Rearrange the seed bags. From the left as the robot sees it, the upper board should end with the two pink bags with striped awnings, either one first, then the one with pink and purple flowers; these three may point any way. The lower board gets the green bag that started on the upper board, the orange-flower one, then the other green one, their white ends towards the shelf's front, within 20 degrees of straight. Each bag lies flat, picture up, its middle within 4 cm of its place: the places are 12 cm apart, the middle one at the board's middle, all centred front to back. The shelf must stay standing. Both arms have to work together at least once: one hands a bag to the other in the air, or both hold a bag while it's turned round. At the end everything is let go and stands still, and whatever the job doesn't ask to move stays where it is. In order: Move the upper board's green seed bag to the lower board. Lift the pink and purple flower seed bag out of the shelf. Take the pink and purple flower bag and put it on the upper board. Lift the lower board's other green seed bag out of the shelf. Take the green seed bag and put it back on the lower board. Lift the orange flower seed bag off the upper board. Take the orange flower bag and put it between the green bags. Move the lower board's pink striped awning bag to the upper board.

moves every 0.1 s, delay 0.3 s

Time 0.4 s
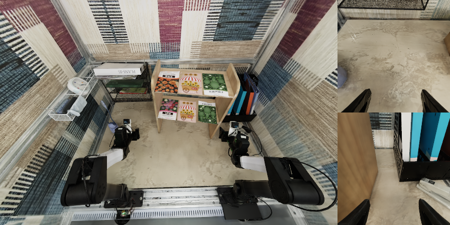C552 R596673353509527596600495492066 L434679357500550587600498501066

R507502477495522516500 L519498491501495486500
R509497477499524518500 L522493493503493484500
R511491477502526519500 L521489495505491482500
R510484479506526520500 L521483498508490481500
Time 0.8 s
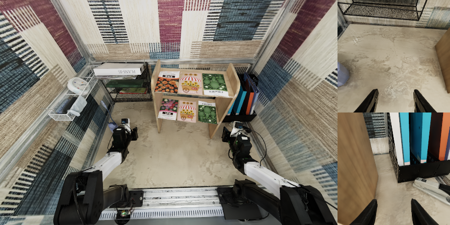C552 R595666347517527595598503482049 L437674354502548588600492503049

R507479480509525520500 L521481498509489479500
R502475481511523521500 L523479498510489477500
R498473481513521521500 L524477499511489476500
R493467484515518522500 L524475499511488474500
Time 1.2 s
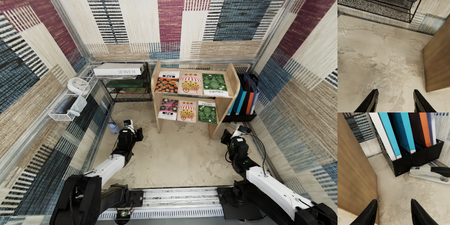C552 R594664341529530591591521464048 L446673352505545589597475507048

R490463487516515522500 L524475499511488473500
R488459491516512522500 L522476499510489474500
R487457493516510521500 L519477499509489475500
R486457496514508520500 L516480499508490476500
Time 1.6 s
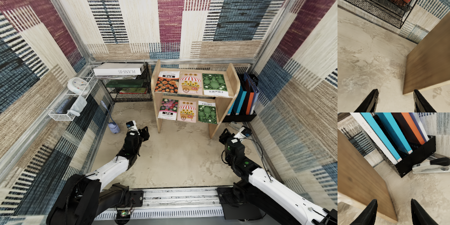C552 R589656337535526590579543457048 L457668351509537592588454510048

R485458497513506519500 L516483500507491477500
R484458499512504518500 L516484500507492478500
R483459500512502517500 L516484500506493478500
R483459500511501517500 L517481501507493478500
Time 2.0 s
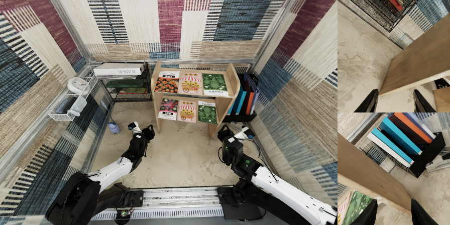C552 R581644336534520592565565462048 L466663350511528595575435511048

R482458501511500517500 L517480501507493477500
R481457501511500518500 L519478502507494477500
R480458501511499518500 L519475503508494476500
R479457502511498519500 L519474503508495476500
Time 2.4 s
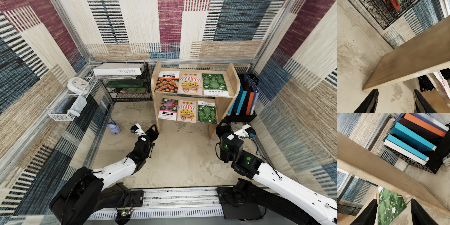C552 R574632336530515594553580471048 L473661348512523597560421511048

R480456502511498520500 L520475503508495476500
R479454502511497521500 L520476502507496476500
R479454502510497521500 L521476502507497476500
R479455502510496521500 L520476501507497476500
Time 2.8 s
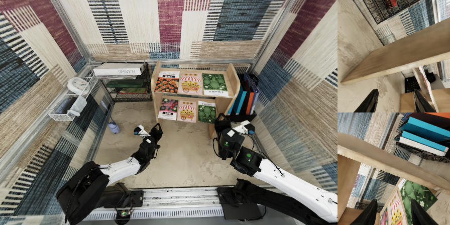C552 R566620338523511597539590481048 L480658348513516598543410509048

R479456502509496520500 L519477501506497477500
R486468500507497515500 L513481502505497482500
R487471501506497514500 L511482503505498483500
R488474502505497513500 L510484503504498485500
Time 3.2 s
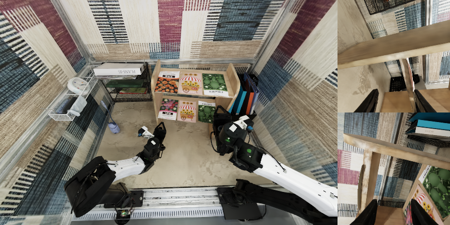C552 R558608339517505598522597491048 L488654348515509598524403505048

R488476502505497511500 L510486503504499487500
R491479506504497509500 L510487507503499490500
R494484508503497507500 L507489511503499492500
R495485511503497506500 L507490513502499493500
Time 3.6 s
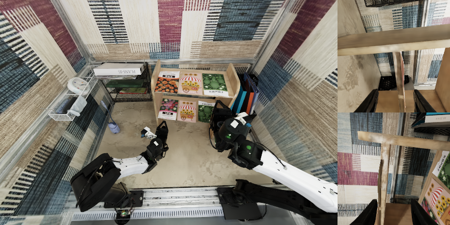C552 R554600340515502599509600496048 L492651348515504599510401502048

R497487508502498505500 L505492509502499495500
R498489507502498504500 L504493509502500496500
R499490507502498503500 L502493510
R500491509 L502494512
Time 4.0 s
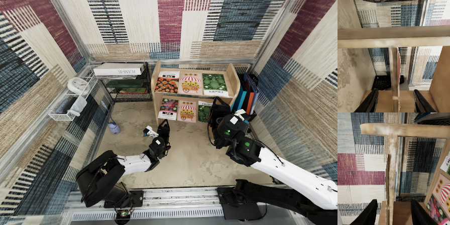C552 R552597342513501599504600498048 L494649350515501599503400501048

R500491510 L503493513
R500490510502498502500 L504494512
R500490507502498502500 L503495510
R499490504502499502500 L502496506
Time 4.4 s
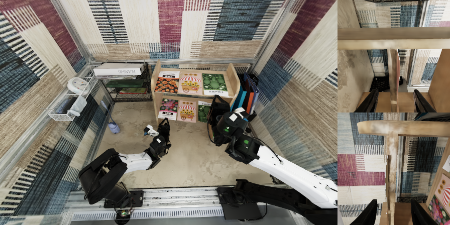C552 R552597344513501599503600499048 L495649352514501599502400500048

R499490501502499502500 L502496504
R499490501502499502500 L502495504
R500490500502499502500 L502495504
R500490500502499502500 L502495504
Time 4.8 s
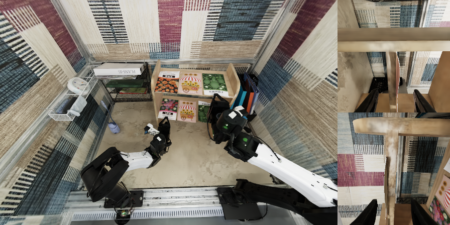C552 R552597347512501599503600498048 L495649354514500599501400500048

R500492500 L502497503
R500495500 L501499502
R500498501
hold
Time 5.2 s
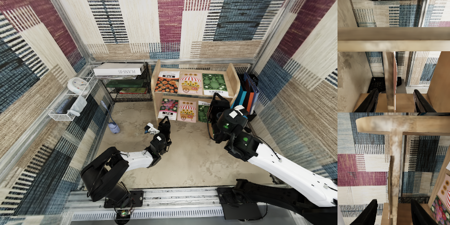C552 R552596347511500599501600500048 L495648355515499599500400499048

hold
hold
hold
R501499502 L500500502
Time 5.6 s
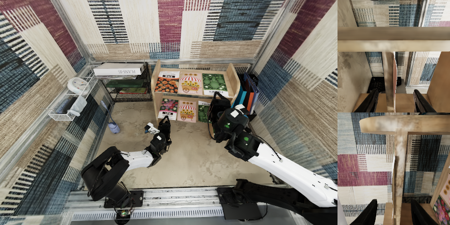C552 R552595347511500599501600500048 L495648355515499599500400499048

R502498505500502500500 L501500504
R502497506 L501500505
R500498504 L501500503
R500500502
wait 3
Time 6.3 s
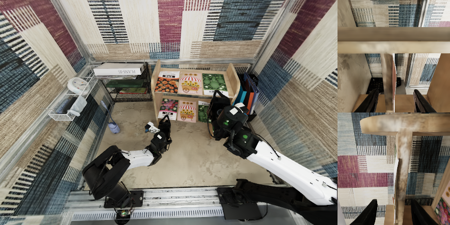C552 R552594348513499599501600501048 L496648356515499599500400499048

R501500500500501500460 L500501500500499500460
R501500500500501500460 L500500500500499500460
R501500500500501500472 L500500500500499500471
R501500500500501500493 L500499499500499500492
hold
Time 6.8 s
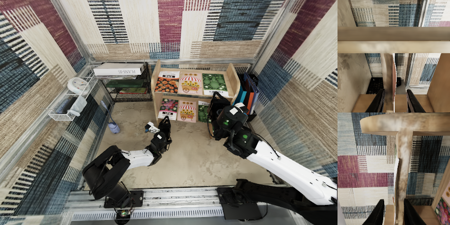C552 R552594349513499599501600501018 L496648356515499599500400499019

hold
hold
hold
R500494499 L500494500
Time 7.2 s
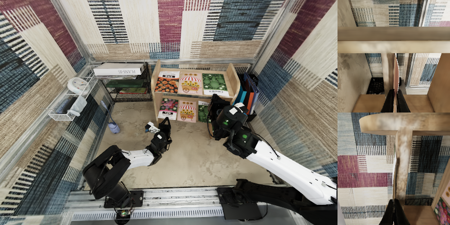C552 R552594349513500599501600500002 L496648356515499599500400499002

R500489499501500500499 L500489500501500500499
R498481497503500499499 L502480497503500500499
R495479495503500498499 L503473493505501499499
R493480495504500497499 L504470491506501499499
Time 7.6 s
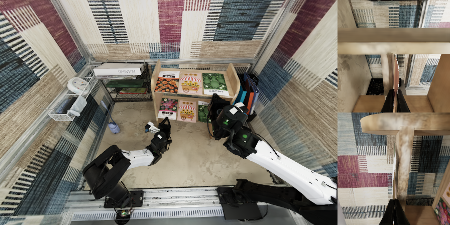C552 R552593349513499599500600501002 L496648357514499599500400499002

R491481493504500497499 L506471490506501500499
R493489494503500497499 L504480492504500501499
R496494496 L502488495503500501499
R498498498 L499492496
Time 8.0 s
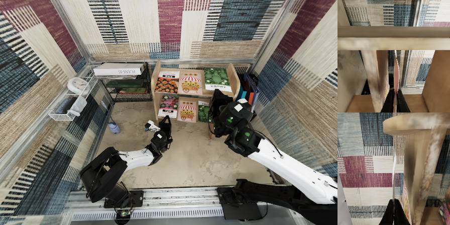C552 R551586348513495599500600505002 L497642356514496599498400496002

R498500498 L499493497
R497501499 L499493497
R497501499 L499493497
R497502499 L500493497
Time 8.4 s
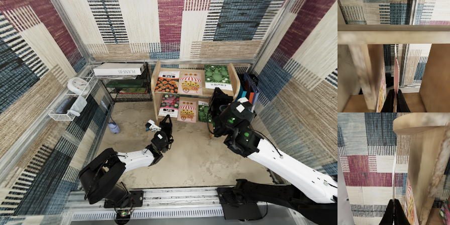C552 R551583347514492599501600508002 L498639355514494599499400494002

R497502499 L500495497
R498502500 L500498498
R499502500
R499502500
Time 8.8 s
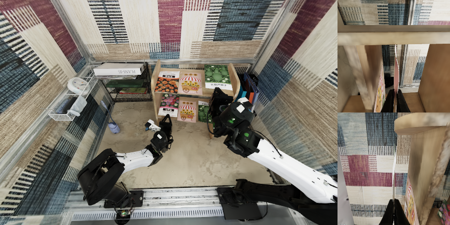C552 R551583347514492599502600508002 L497638355514493599499400493002

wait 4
L500502500
hold
hold
R499502495501498500499 L500500494
R497503490503497500499 L499497487
R496503481506494500499 L499492477501500500499
R498498473510492501499 L498488471
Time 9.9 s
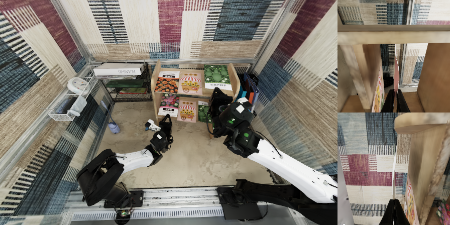C552 R550583347514492599502600508002 L497637354514492599499400492002

R499493467513490502499 L497488467502498501499
R499490465515489503499 L495488465501497502499
R496490464516488503499 L494490464501497503499
R495491464515488503499 L493489464501497503499
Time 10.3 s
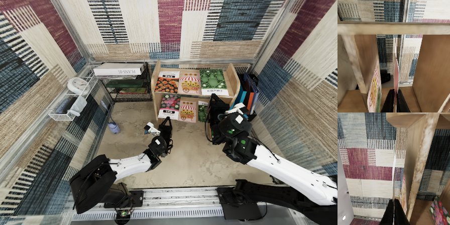C552 R547588341507489599504599511002 L498634346516490598497401490002

R494493463515488503499 L492489465501497503499
R495494462515489503499 L492490466501496504499
R495497461514489504499 L491489467501496504499
R495499460513489504499 L489488467501496504499
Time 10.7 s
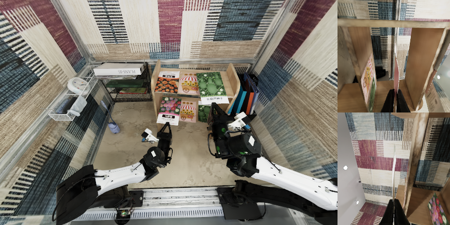C552 R545590330496478597501597522002 L497628333516486598496401487002

R497502461512489505499 L485486470500496504499
R499506462511489505499 L483484473500496504499
R500511466508489505499 L480484479500495505499
R500515468506489504499 L479485483500495506499
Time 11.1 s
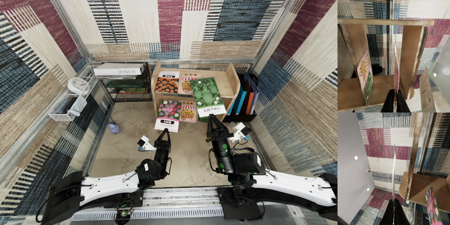C552 R540594318483468593497595532002 L495622320517483597495401484002

R500520474503489504499 L478485489499495507499
R499525479501490503499 L478484492499496507499
R498530488499492502499 L482482495499496508499
R495533494497493501499 L488479497499497509499
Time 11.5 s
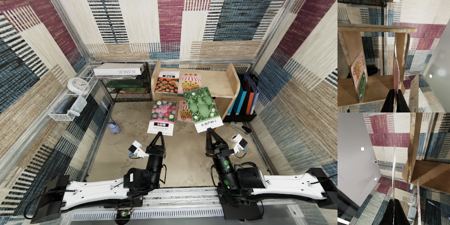C552 R537600306470462588490592537002 L488614312514481597493402482002

R492536504495496501499 L497476498499499509499
R489536510493497500499 L501475499499500508499
R487534517492500501499 L507477499499502508499
R485534523492503500499 L512478500499503509499
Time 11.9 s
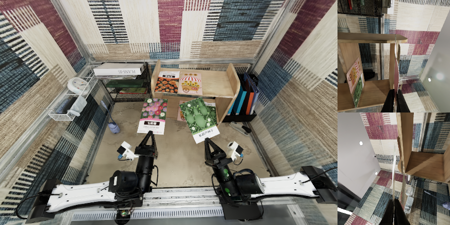C552 R537611302463463585487593535002 L480607310510482598493402482002

R482531527492505500499 L517479501499506509499
R482526529493506501499 L519480503499508507499
R482516530493508504499 L524483504499511507499
R480508532494510506499 L527485505499514507499
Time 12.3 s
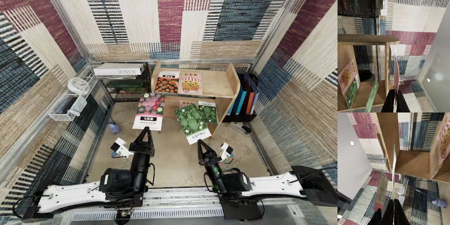C552 R531623307464472589493596528002 L478598309510482598493402483002

R479505533494511506499 L528486507498516507499
R479505534495512505499 L530489508497517507499
R479505533495513505499 L533493508496519508499
R477506533495514504499 L535497508495521508499
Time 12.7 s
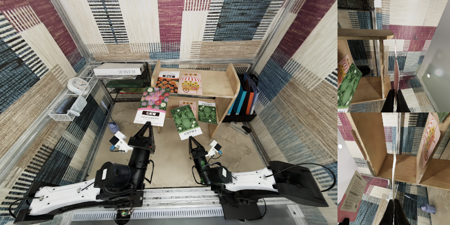C552 R524632317472480594499598521002 L481590310517483597493402484002

R477506533495515503499 L534499507494522508499
R477506534494516502499 L532499506493523507499
R478507534494516501499 L530499505493524507499
R477508534494516500499 L529500505492524507499
